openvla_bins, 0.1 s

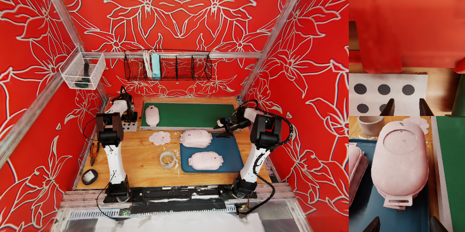R 272 104 904, -83 40 39, -9 -79 61, 58. L -301 41 1009, -3 48 87, 100 -2 4, 31. Camera 856, 2 -63 -78

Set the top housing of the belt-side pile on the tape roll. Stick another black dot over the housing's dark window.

128 128 128 128 128 128 163 128 128 128 128 128 128 84
